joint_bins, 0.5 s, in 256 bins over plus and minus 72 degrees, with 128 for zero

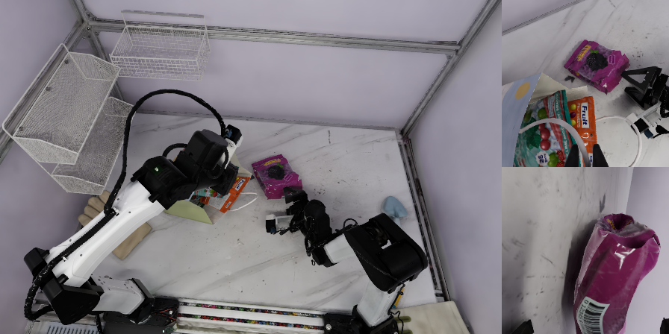R joints 30 105 26 56 2 -90, 358 -96 50, 81 43 -40, 35 20 91, 92. L joints -39 80 88 -55 -7 -7, 302 81 303, 60 -34 -73, -50 -87 0, 7. Camera -100 6 942, 55 3 -84, 8 -100 2

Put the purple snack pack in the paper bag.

128 142 148 123 128 128 255 128 128 128 128 128 128 9
